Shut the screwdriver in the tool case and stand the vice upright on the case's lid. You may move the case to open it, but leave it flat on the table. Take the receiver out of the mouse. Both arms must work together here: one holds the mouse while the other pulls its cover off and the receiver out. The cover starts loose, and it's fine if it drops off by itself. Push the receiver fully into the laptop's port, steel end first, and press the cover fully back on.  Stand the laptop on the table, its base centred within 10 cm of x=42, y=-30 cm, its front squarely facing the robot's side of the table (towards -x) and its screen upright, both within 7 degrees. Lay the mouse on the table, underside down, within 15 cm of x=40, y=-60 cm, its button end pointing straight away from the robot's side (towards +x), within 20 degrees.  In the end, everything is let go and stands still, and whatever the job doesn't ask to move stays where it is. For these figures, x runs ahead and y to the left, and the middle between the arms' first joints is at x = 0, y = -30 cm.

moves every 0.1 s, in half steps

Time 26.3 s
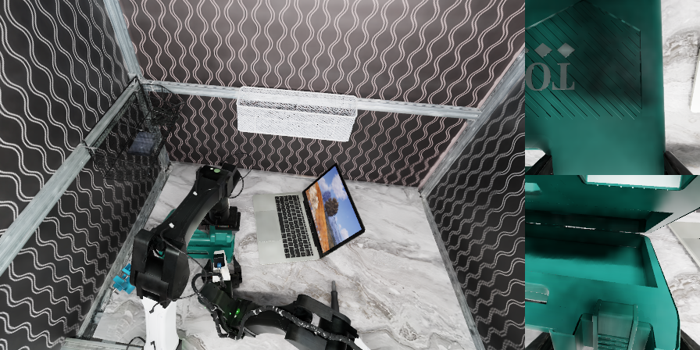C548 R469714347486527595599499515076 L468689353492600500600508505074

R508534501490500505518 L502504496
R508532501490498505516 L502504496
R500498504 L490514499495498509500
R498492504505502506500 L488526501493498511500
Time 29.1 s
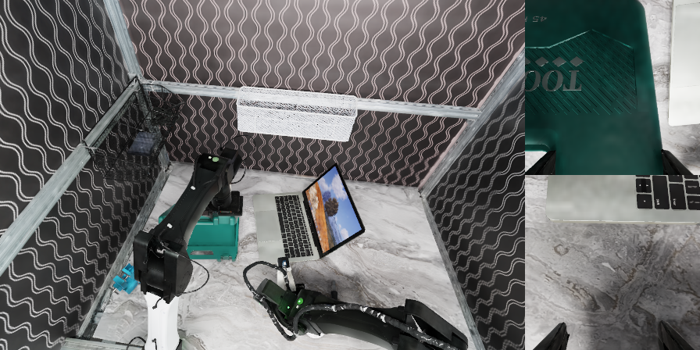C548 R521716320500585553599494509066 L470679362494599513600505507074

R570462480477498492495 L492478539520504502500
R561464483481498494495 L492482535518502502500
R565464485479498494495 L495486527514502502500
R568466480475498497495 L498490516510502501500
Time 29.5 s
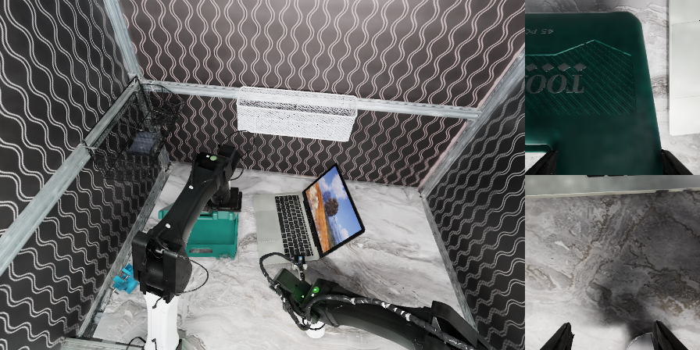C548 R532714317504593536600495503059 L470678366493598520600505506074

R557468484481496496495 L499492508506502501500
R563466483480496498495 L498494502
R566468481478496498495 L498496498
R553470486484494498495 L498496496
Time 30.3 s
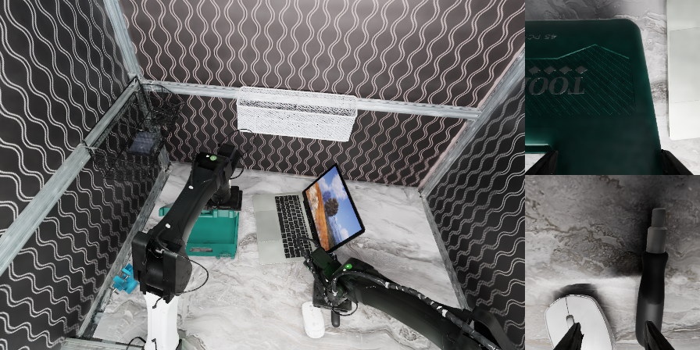C548 R551712309502600504599498484045 L470678368494597522600506505074

R537472492492486501495 L498496496
R532474495494484501495 L497496494
R528474499498482500500 L497496494
R525474503502482500500 L499496494
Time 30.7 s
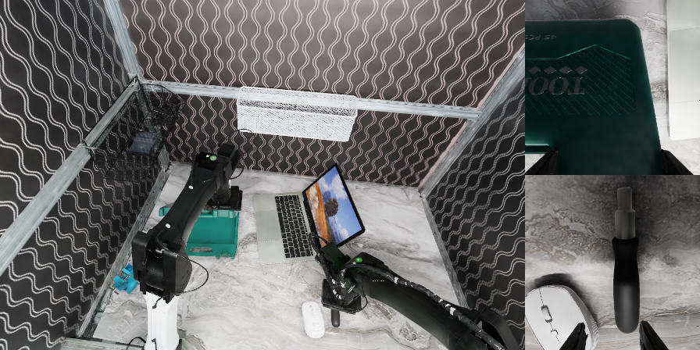C548 R556711306500600493598499480040 L470678368493597522600506505074

R517476506506480499500 L499496494
R515476508508480499500 L498496496
R517476510508480499500 L498496496
R521476510506482499500 L500498496
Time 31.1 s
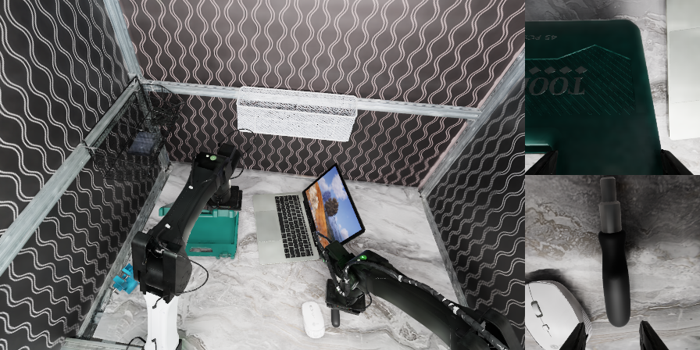C548 R558711305498599489597499478040 L470678368493597522600506505074

R519476512508480497500 L500498496
R511478513510478497500 L500500496
R506478515514476496500
R504478518516476498500
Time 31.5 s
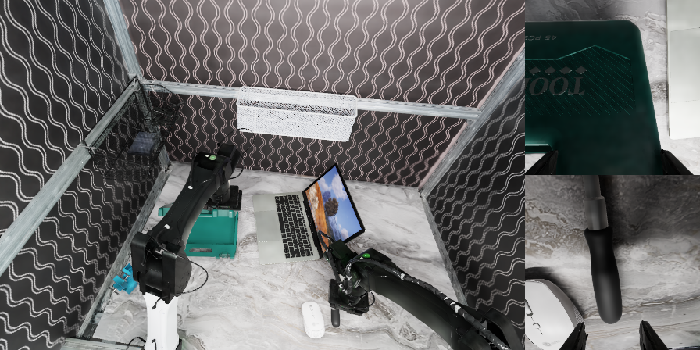C548 R560711304498599486597498477040 L469677367493597522600506506074

R504478520516476498500
R504478520516478498500
R502480518514480496500
R504486516512484497500
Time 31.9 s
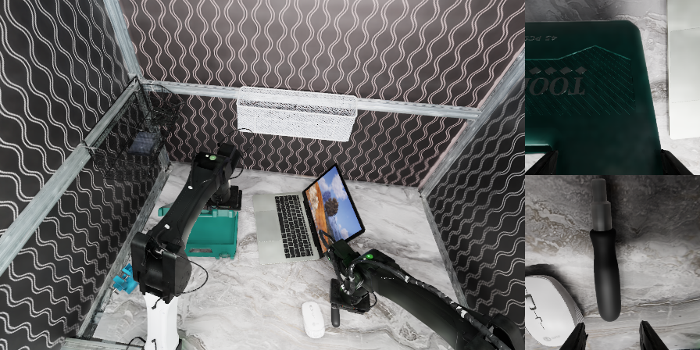C548 R560709305498599489598500481040 L469677367493597522600506506074

R502490514508488497500
R501494510506492497500
R499496508
R498498504
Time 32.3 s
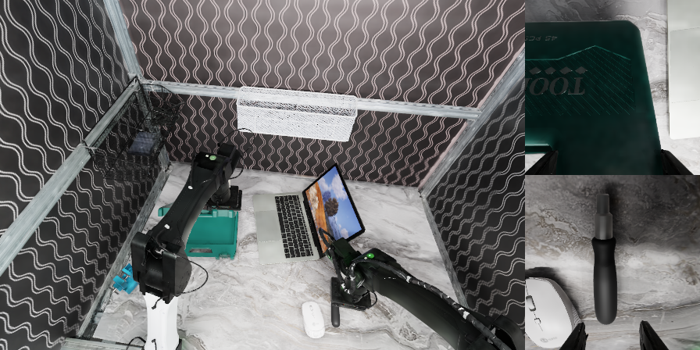C548 R561708307500600492599498486040 L469677367493597522600506506074

hold
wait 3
R494512501
R494524501
R492540501
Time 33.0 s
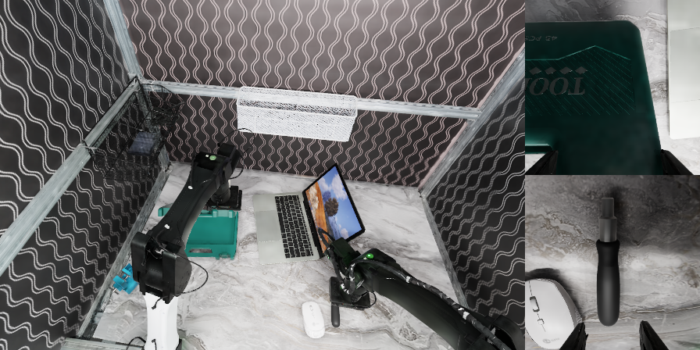C548 R560708308500600494599499487040 L469677367493597522600506506074

R492554499
R495564494494504499500
R497554494494504499500
R498548496
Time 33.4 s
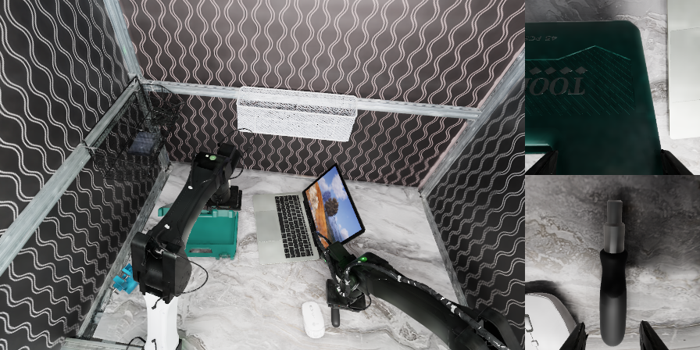C548 R559714308500600494599499487040 L469677367493597522600506506074

R497542494
R499544492
R501544490494502499500
R503542490494504499500
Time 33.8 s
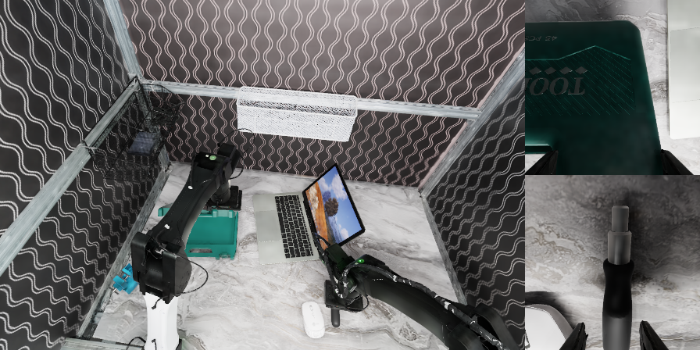C548 R559717309499600495599500487040 L469677367493597522600506506074

R503540490494504499500
R503540488494504499500
R503534488494502499500
R504528485494502499500
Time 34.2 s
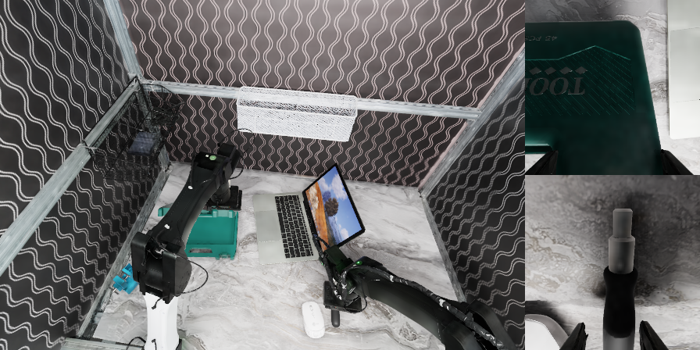C548 R558719309499600495599500486040 L469677367493597522600506506074

R504524485494502499500
R504524485492502497500
R506522485492502497500
R506522485492502497500
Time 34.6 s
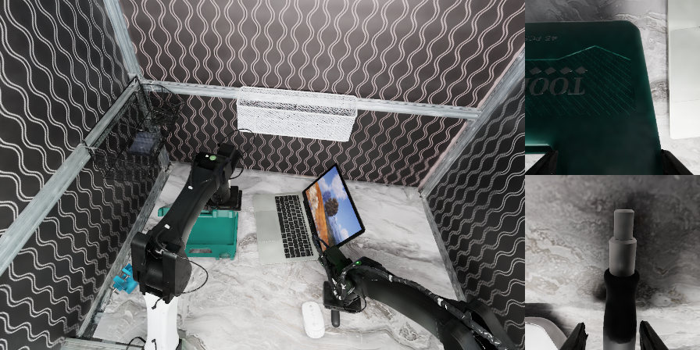C548 R558720309499600495599500486040 L469677367493597522600506506074

R504518485494502499500
R503512490
R500506496
hold
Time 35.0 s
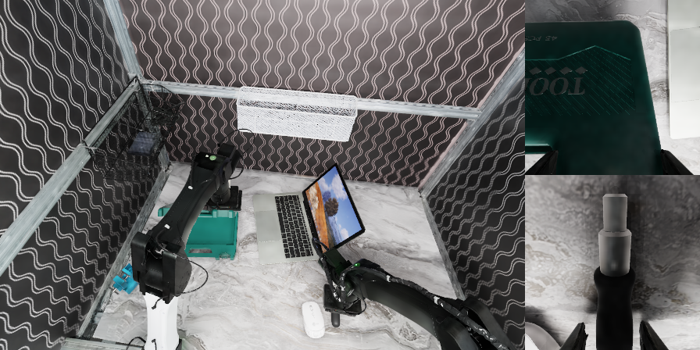C548 R559722307500600493599499486040 L469677367493597522600506506074

hold
hold
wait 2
R502500500500500500492
R502500500500500500492
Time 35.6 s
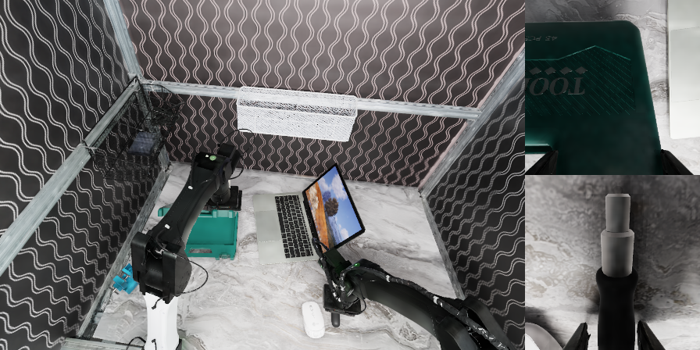C548 R559722307500600492599499486035 L469677367493597522600506506074

R502500500500500500484
R500498500500500500484
R500498500500500500484
R500498502500500500486
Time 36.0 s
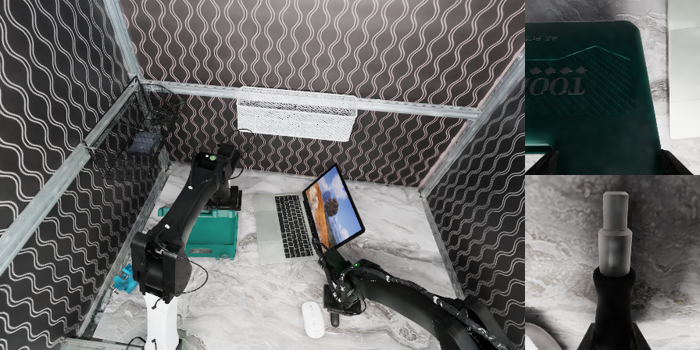C548 R559722307500600492599499486023 L469677367493597522600506506074

R500498502500500500492
R500498500500500500492
R500498500500500500492
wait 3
R500484500 L500502500
R500472500 L500504500
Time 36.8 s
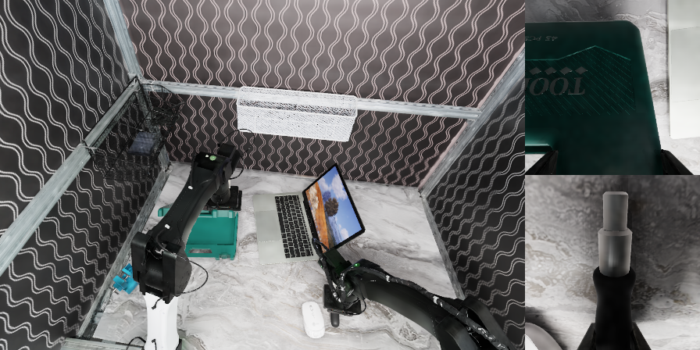C548 R559722307500600492599499486022 L469678367493597522600506506074

R496448504502496498490 L500508500
R489426511506490499490 L500510502
R478422519516478496490 L502510504
R472432519519468494490 L503508506
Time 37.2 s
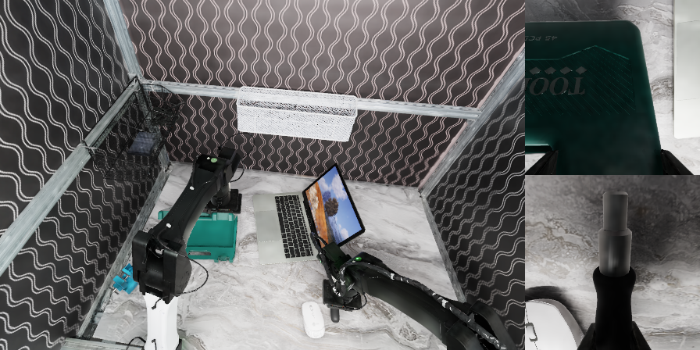C548 R556714309500600494600499490022 L469680366492598519600507505074

R466450520523458489490 L503504508506500497500
R465460528525454487490 L503508510
R458462539527452487490 L503510510
R451464546529452485490 L503510510
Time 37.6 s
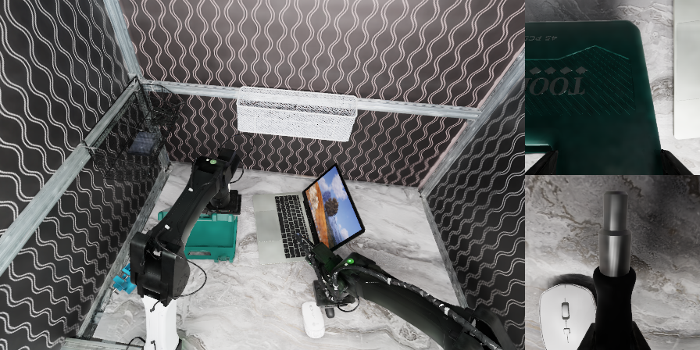C548 R550709311505600504599495512022 L469681366493598521600506505074

R443470553529450485490 L505510511
R437476553528450483490 L505510511
R432476558529450485490 L505510511
R425474565531450487490 L505508511
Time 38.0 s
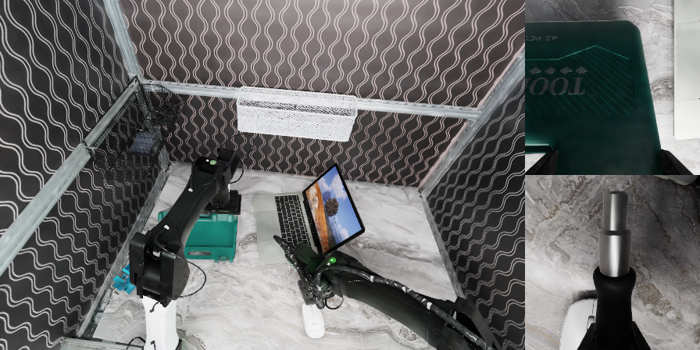C548 R541707316510598515592486536022 L469681366493598521600506505074

R419472567533450488490 L503508512
R415472570533450488490 L503508510
R438476555527462491490 L503508508
R434478556525464491490 L503508506
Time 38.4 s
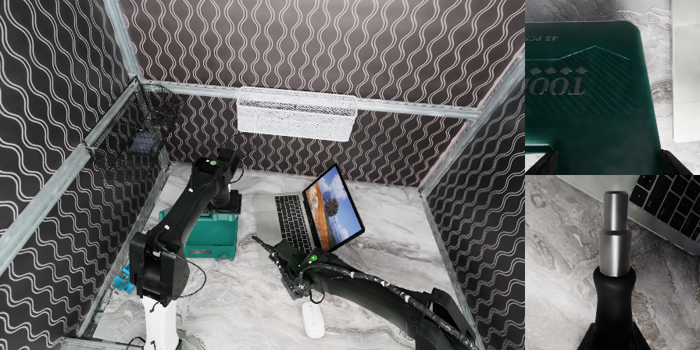C548 R531706323510596526581477553022 L469681367493597522600506505074

R430476556525462491490 L502506504
R435478551523468493490 L502506502
R427478552525466493490 L502506502
R424478555525462491490 L502506502
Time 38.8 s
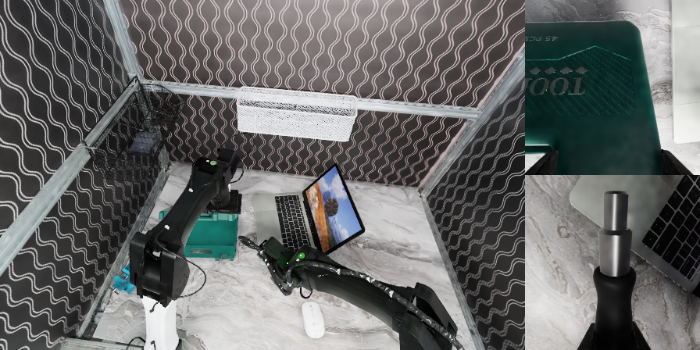C548 R522705329509594534570470564022 L469681367493597522600506505074

R429478552523468493490 L502506502
R422478555525464493490 L502506502
R422478555527462493490 L502506502
R427476552526468495490 L500506502
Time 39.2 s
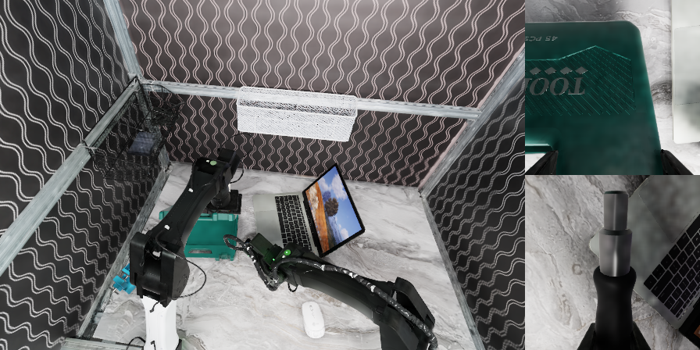C548 R513705335507591541557462573022 L469681367493597523600506505074

R419478553526464495490 L500506502
R416476556527462493490 L500504500
R425476549524468495490
R421476549526464495490
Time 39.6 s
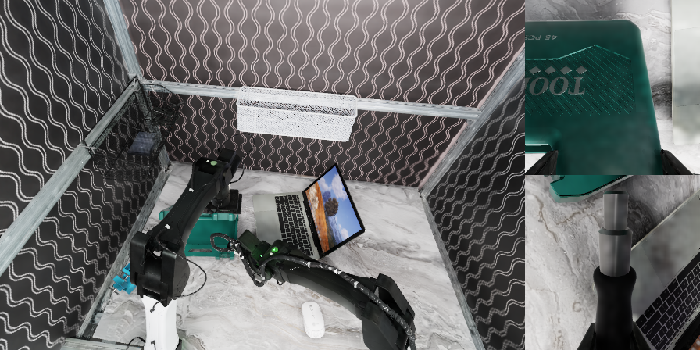C548 R503705341502588548542456579022 L469681367493597523600506506074

R417476551527460493490
R429476546524468497490
R423476547526464497490
R418476545528460495490
